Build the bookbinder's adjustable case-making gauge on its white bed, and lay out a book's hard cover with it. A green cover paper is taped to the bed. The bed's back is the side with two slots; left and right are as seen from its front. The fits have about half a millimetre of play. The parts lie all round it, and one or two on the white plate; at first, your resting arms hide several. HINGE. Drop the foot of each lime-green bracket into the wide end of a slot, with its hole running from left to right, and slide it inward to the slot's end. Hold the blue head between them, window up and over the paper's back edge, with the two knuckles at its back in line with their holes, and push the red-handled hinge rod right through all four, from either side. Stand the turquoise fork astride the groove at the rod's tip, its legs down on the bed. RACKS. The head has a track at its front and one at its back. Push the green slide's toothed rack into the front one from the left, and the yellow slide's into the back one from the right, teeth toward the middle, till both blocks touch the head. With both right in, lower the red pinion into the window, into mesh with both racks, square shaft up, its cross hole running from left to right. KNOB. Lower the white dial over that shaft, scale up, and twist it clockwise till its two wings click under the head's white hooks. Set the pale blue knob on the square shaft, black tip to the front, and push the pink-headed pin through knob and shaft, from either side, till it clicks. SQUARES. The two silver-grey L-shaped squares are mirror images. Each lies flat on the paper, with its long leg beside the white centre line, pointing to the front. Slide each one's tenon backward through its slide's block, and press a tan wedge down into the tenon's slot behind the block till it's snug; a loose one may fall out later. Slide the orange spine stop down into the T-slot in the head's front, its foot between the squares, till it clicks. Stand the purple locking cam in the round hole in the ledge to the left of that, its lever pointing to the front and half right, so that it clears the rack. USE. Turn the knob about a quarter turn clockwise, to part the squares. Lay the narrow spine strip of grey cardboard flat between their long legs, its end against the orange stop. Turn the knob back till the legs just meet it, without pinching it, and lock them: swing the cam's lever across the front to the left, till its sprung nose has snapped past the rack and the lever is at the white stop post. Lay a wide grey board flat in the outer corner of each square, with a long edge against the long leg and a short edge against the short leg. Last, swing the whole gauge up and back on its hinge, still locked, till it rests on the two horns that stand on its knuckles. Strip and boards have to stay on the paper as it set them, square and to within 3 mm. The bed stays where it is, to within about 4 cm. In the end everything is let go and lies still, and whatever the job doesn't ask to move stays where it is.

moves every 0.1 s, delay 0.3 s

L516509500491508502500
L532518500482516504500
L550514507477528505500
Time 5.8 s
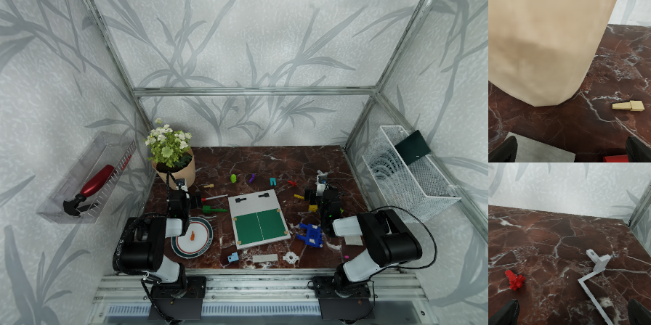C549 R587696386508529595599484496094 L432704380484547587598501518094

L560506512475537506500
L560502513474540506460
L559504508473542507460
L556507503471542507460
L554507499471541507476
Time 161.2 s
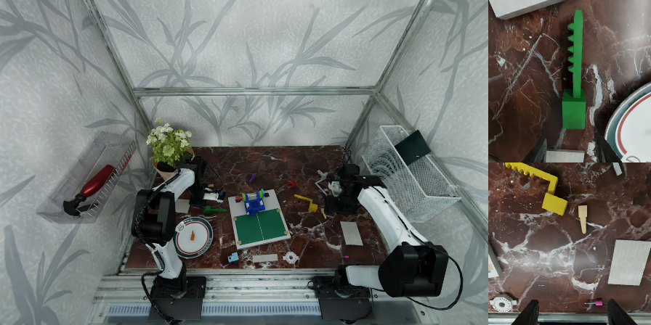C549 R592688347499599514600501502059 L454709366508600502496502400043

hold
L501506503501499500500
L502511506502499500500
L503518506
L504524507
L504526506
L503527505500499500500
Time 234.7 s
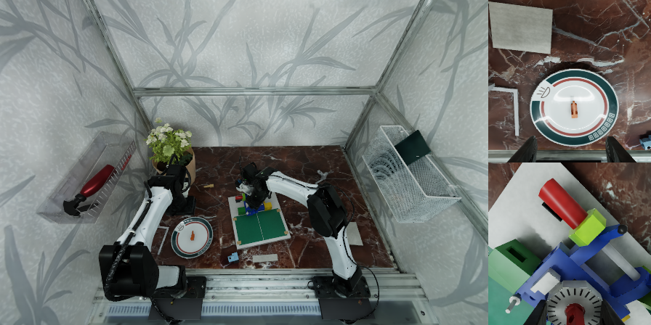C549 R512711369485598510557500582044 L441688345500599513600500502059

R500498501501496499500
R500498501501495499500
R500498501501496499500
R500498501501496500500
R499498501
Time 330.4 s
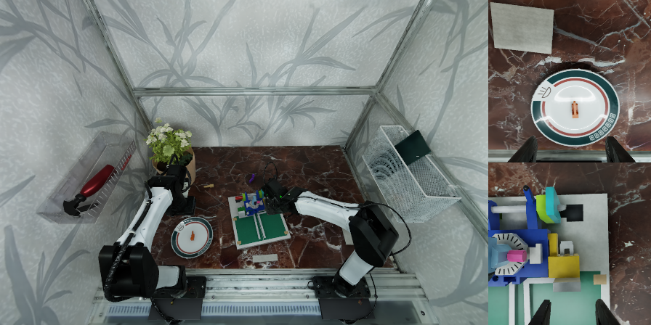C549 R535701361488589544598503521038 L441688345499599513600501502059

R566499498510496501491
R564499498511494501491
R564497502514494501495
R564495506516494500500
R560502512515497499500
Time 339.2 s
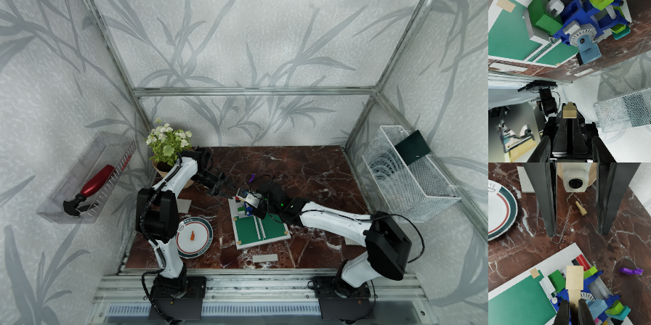C549 R504684357438562548538470588009 L490678360579558482540472587036

L516511504503498502500
L519514502502499502500
L517515502502499502500
L514514502503499502500
L509512502503499502500
L506510501503499502500
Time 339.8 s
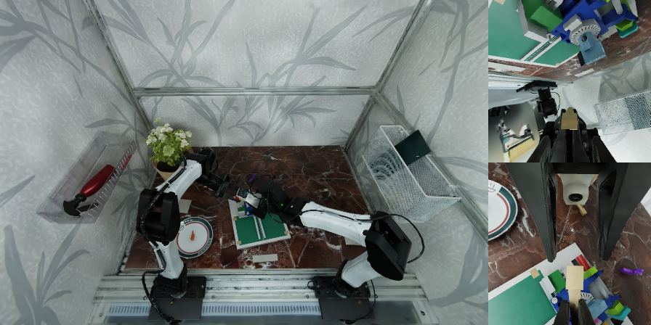C549 R504684357438563548538470588009 L496680358579558480541474587036

L503507503503499502500
L500506504503499502500
L499505506503499502500
L499505505503499502500
L499505505502500502500
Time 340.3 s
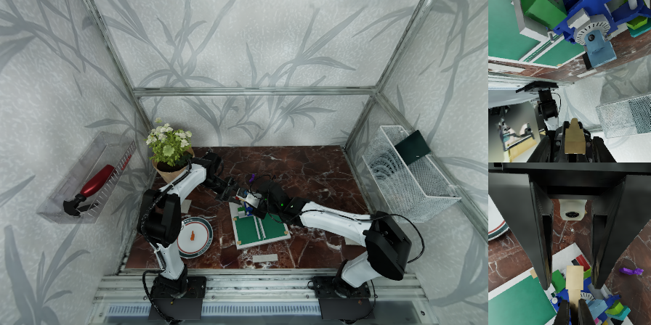C549 R504684357438563548538470588009 L499683357579558480541474587036

L499505504502500502500
L498505504
L499504504
L499503503
L500503502
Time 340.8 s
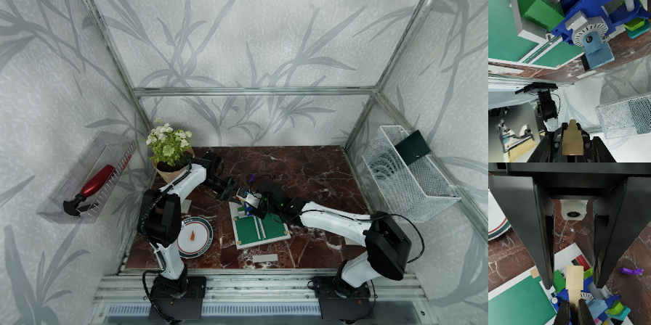C549 R504684357438563548538470588009 L499683357579559481541473587036

L500502501
hold
hold
hold
L500501501500500500464
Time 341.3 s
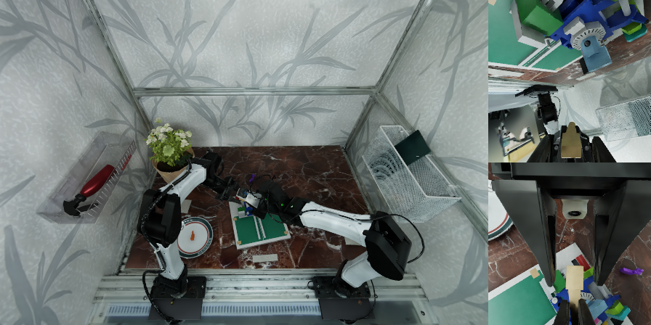C549 R504684357438563548538470588009 L499683358578560482541473587036

L500501501500500500464
L500501501500500500485
L500501500500500500486
L500501500500500500486
L500501500500500500486
hold
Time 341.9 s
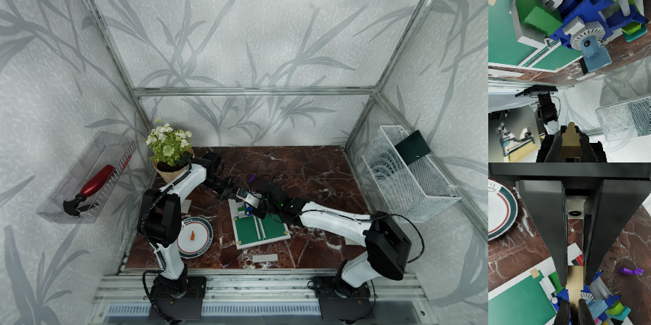C549 R504684357438563548538470588009 L499683358578560482541473587014

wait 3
R501500500500500500516
R501501499500500500516
R504500497500500499513
R506498494
R512497491498501498500 L499501496500501500490
R518495487497501497500 L498501494500503501490
R533494482493506496500 L496504492506513502490
R546495478489512495500 L494505491511522503490
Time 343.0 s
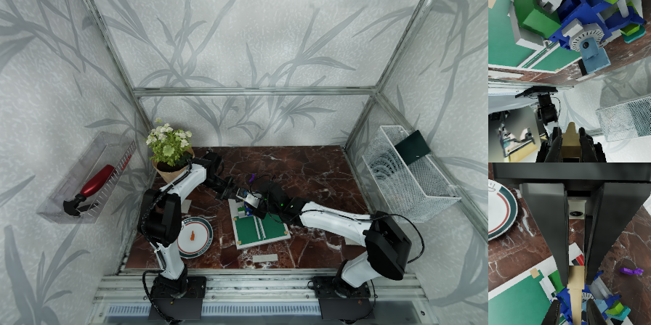C549 R504684357439563547537470588023 L499684358578560482541472587014

R567504476482521494500 L493506495517533504490
R585516476476529492500 L493504496521540504490
R595525479471535490500 L494503497523544505490
R594529479469538489500 L493503496523545505490
R589530478468538490537 L492503496523545506490
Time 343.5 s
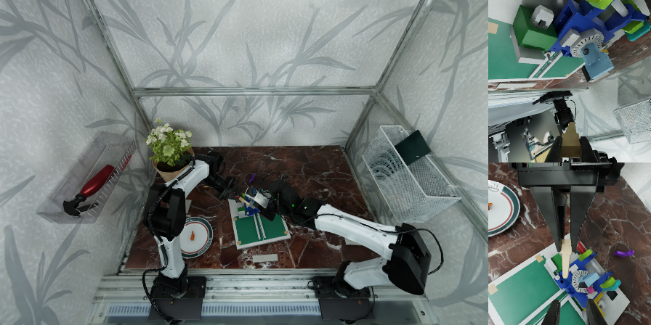C549 R518676352445567549550479584023 L498687360570566473562461568014

R585527477468537490537 L491504497523544506490
R581520478470536492520 L490504498523544506490
R577514478471535493500 L491505500523544506490
R576511479473534494500 L492505503523544507490
R576512479473532494500 L492506504524544507490
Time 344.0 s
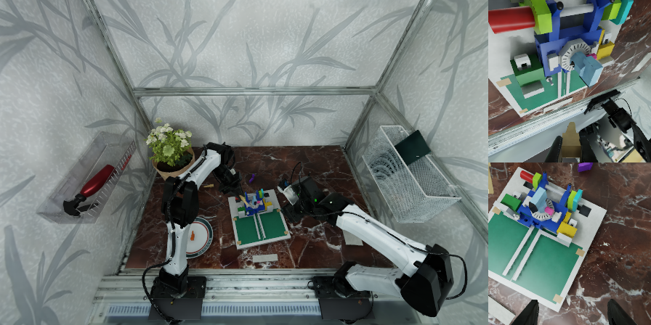C549 R548683350472586544580495559059 L498689364552578466586452519014

R572514481475528495500 L494505504524543507490
R566515482477524497500 L494505504523542506490
R551512484482517498500 L496502505520535505490
R537509486487511500500 L498501506518529503490
R518505488491504500500 L498499507516524503490
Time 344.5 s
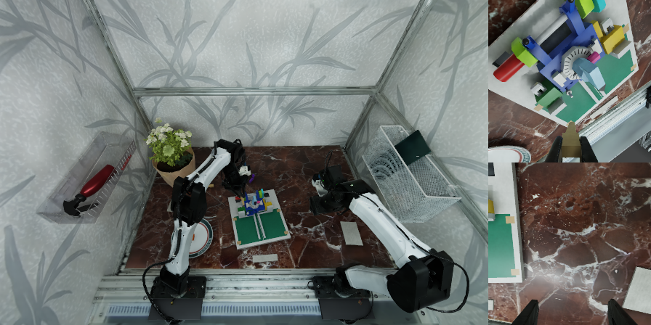C549 R579685350496596527599500516059 L498692366529591470583460460014

R506504488494501501500 L498498505515522502490
R500503489495499501500 L498494504515521502490
R499503489495499501500 L498492504516521501490
R499503489495499501500 L499488505517521500490
R499503489495499501500 L500486506518521500490
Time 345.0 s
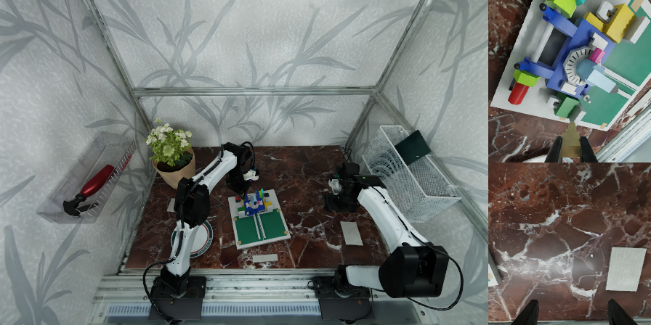C549 R592687350501598519600499501059 L498697367515597479564474427014

R499503489495499501500 L501486507518521500490
R499503490496499501500 L501487507517521500490
R499502492497499501500 L501488506517520500490
R500502495 L501489507517520500490
R500502497 L502489506517519499490
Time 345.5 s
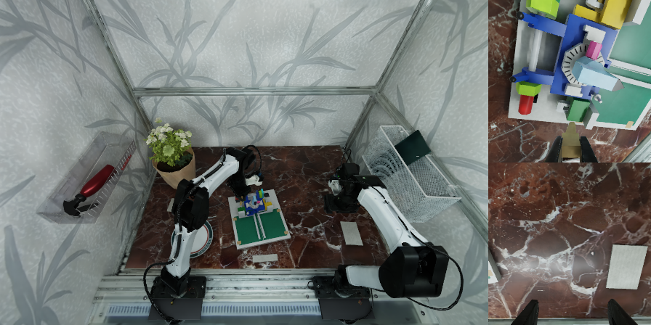C549 R592687348500599517600500502059 L498698367509599489544486411014

R500501498 L503488506517518499490
L503494504513512498490
L504500503510507497490
L502503501506503498490
L500502498504502499490
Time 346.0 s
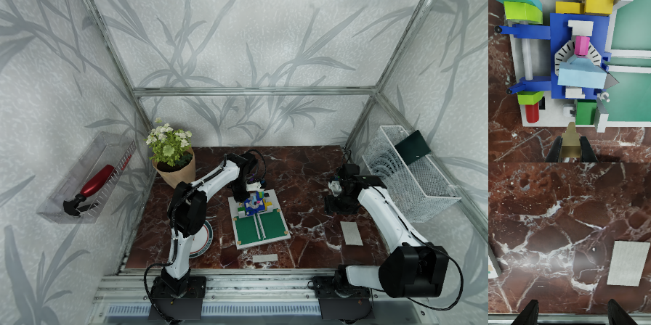C549 R592688347499599515600500502059 L498700367506600499525497403014

L501495500504501499490
L502492500504501498490
L501492500503501499490
L500491500503501499490
L500491500503501499490
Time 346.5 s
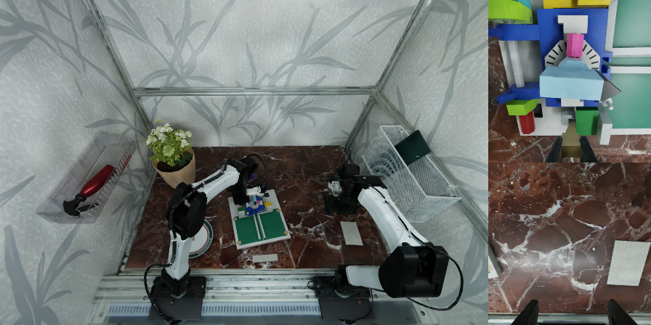C549 R592688347499599515600500502059 L498705366507600501521500402014

L500491500503501499490
L500491500503501499490
L500492501
L501493501
L501496501
hold
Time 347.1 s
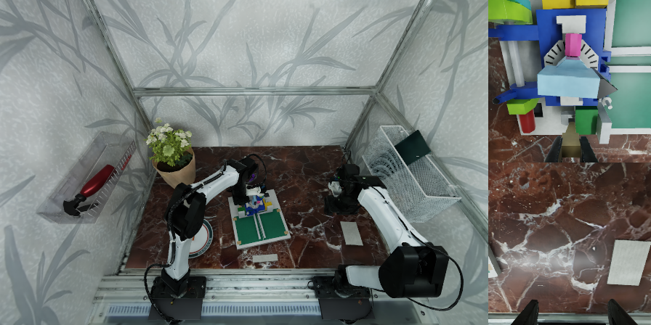C549 R592688347499599515600500502059 L498704366507600503521501402014

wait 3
L500500501
L500499501
hold
hold
L500501501
L500503501499499501490
L500505500
L500507500498499501490
L500509500
L500511500497499502490
L500511500497499502490
L500511500497500502490
L500511500497500502490
L500511500497499502490
L500511500497499502490
L500511500497499502490
L500509500
L500505500
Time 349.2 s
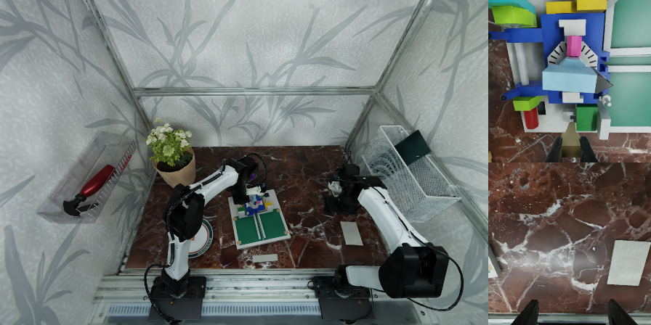C549 R592688347499599515600500502059 L498703366507600504520502402014

L499502499
L499502498
L499502498
L499502499
L499502499
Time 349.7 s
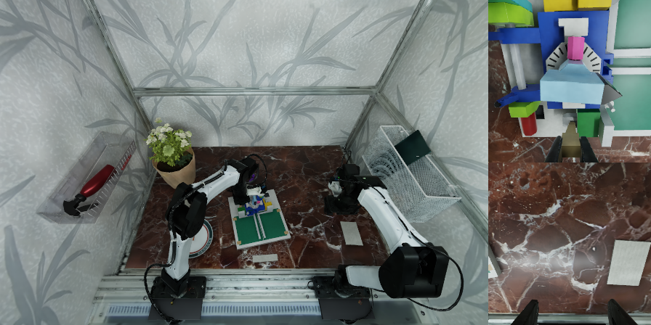C549 R592688347499599515600500502059 L498705366507600503520501402014

L499501499
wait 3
L501501500
L502502500
L503502500
L503502499500500499490
L504502499
L505502499
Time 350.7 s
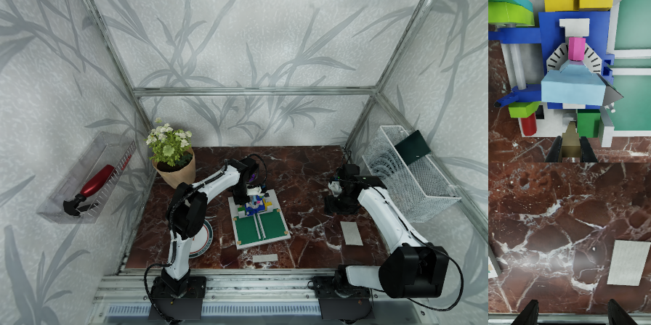C549 R592688347499599515600500502059 L498705366506600502521501402015

L504502500501500497490
L503500501501501495490
L505500502502501494490
L507500503503501492490
L508500503504502487490
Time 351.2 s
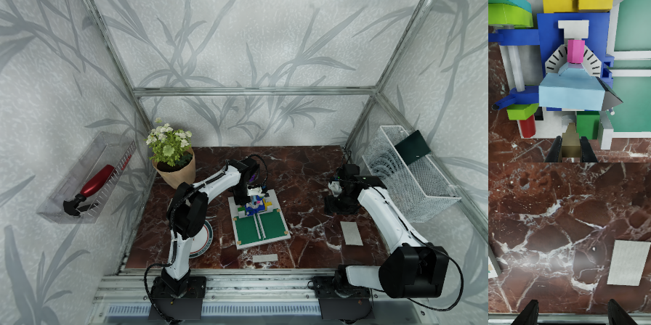C549 R592688347499599515600500502059 L499705366506600502521501402015

L508500504505503483490
L507500504504503480490
L507500503504503480490
L506500503505503480490
L506500502505503481490
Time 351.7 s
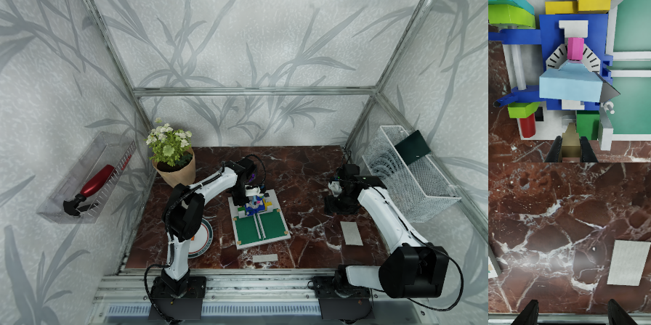C549 R592688347499599515600500502059 L498705366514599505522502402015

L505501502505503482490
L504502502505503484490
L501504500504503487490
L498506497503502490490
L499503498502502492490
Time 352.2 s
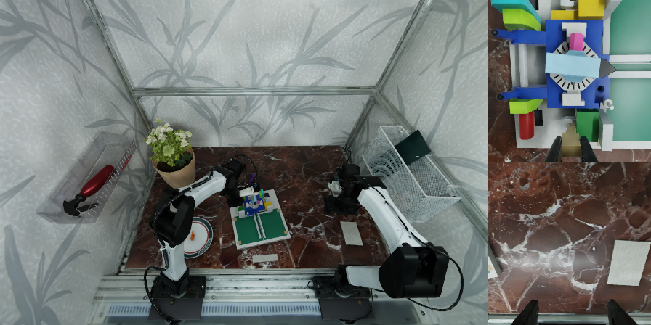C549 R592688347499599515600500502059 L496706366531595508523500403015

L500496499502502494490
L501493500503502495490
L501493500503502496490
L501493499503502496490
L501493499503502496490
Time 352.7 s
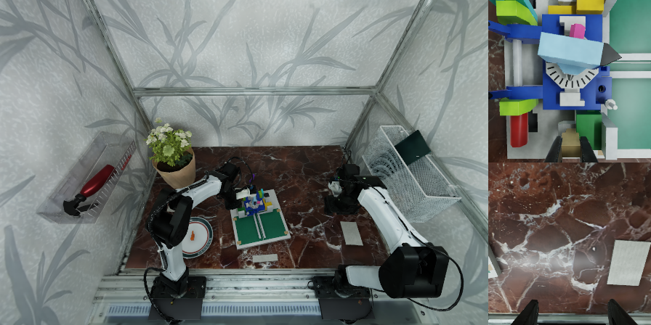C549 R592688347499599515600500502059 L495709365537593508522499403015

L501493500502501497490
L501493500501501498490
L501493500
L501493500
L501493500
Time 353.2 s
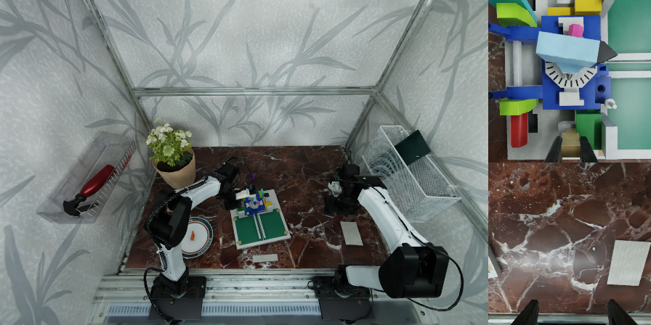C549 R592688347499599515600500502059 L495709365538592508521500402015

L501494500
L502495500
L502495500
L501496500
L501497500
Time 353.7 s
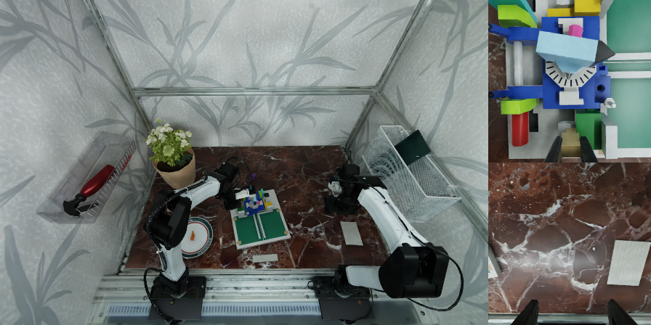C549 R592688347499599515600500502059 L495708365539592509521500402015

L501497501
L501498501
L501498501
L501499501
L501498501
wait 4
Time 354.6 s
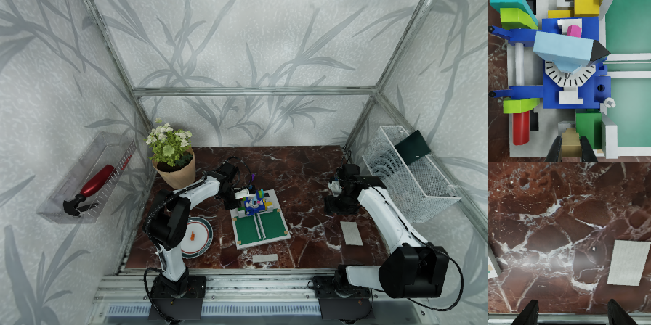C549 R592688347499599515600500502059 L495708365539592509521500402015

L500504501
L499506501
L499505501
L500507501501499500490
L501509501502498499490
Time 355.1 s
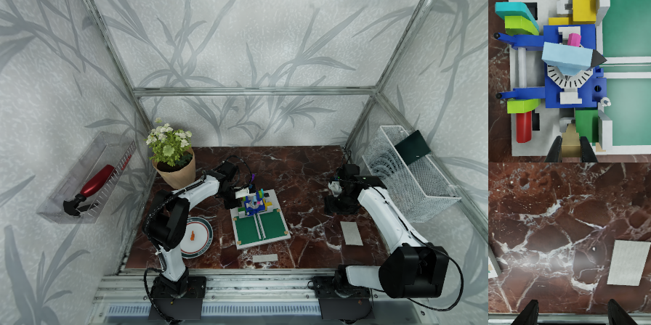C549 R592688347499599515600500502059 L496706365541591508521500402015

L499512499500498501490
L496514496499498502490
L495513495498499503490
L494516494497499504490
L494515493497499504490
L494517492496499504490
L493516493496499504490
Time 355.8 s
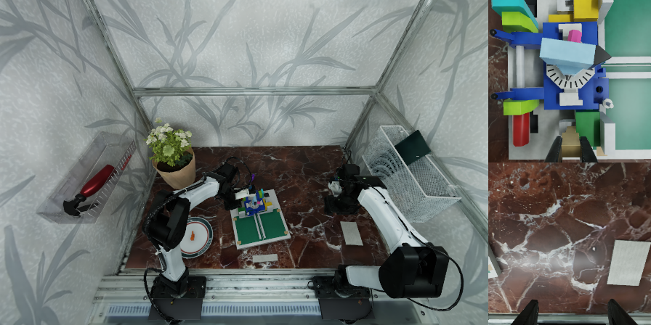C549 R592688347499599515600500502059 L496708365541591509522500402015

L493515493496499505490
L493515493496499505490
L493515493496499505490
L494515493496499504490
L494515493496499504490
L494514493496499504490
L494512493497499504490
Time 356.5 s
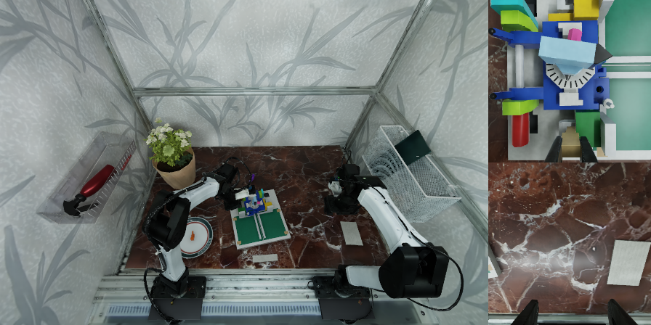C549 R592688347499599515600500502059 L496708365541591509522500402015

L494511494497500504490
L494511494497500504490
L494510495497500504490
L495510495497500503490
L495509495497500503490
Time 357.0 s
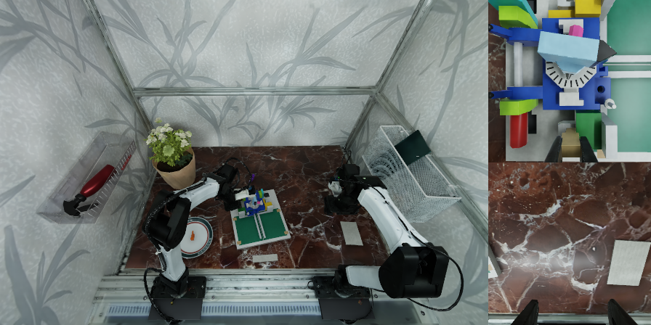C549 R592688347499599515600500502059 L496709365541591510523500403015

L495509495497500503490
L495509495497500503490
L495509495497500503490
L496509495497500503490
L496509495497500503490
L495509495497500503490
L495509495497500503490
L495510495497499503490
L494511494498498504490
L493512493497498504490
L492513492497499504490
L492513492497499504490
L492513492497499504490
L492513492497499505490
L492513492496499505490
L492513492496499505490
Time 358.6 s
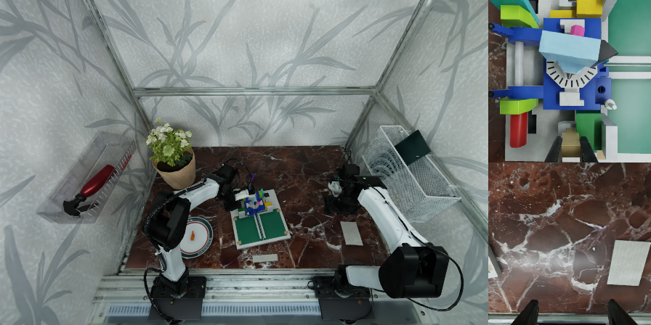C549 R592688347499599515600500502059 L496709365541590511524501403015

L492513492496499505490
L492512492496499505490
L492513492496499505490
L492513492496499505490
L492513492496499505490
L492512492496499505490
L492513492496499505490
L492513492496499505490
L497505497498500502490
L503497502501500498490
L502498501501500499514
L500499501500500500510
L500499500500500500508
L504492505503500498500
L504492505503500498500
L503492506503500498500
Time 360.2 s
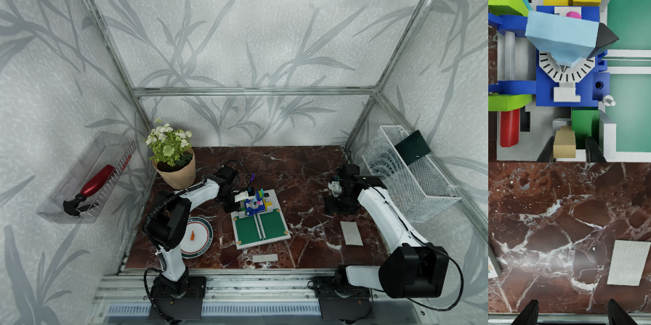C549 R592688347499599515600500502059 L495711363540591509524499403025

L503492506503500498500
L503492505503500498500
L504493505503500498500
L503493505
L503493505
L503493505
L503493505
L503493505
L503493505
L503493505
L503494504
L502494503
L502495503
L501496502
L501498501
